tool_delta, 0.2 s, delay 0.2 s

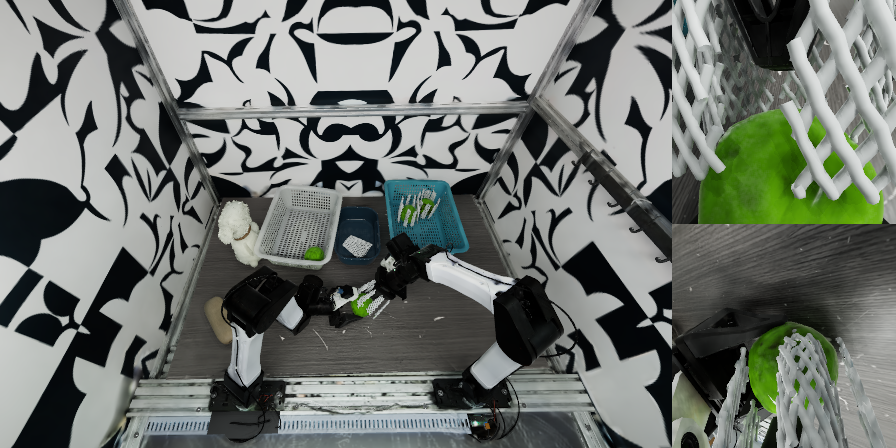R 112 811 379, -56 83 -6, 81 53 -26, 8. L 64 883 369, 93 35 13, 14 -1 -99, 65. Camera 907, 0 78 63, 100 0 0

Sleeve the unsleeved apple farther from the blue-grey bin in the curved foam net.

R497506516498497477499 L500500500500500500494
